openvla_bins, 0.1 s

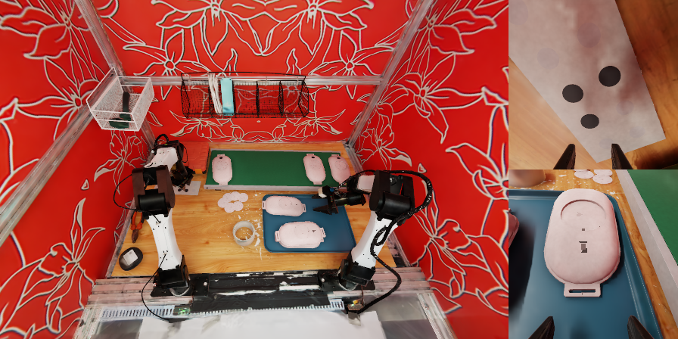R 278 154 934, -87 23 43, 7 -82 57, 58. L -327 79 974, -2 61 79, 50 -68 53, 31. Camera 856, 2 -63 -78

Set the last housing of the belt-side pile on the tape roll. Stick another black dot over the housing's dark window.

128 128 128 128 128 128 164 128 127 129 128 128 128 84
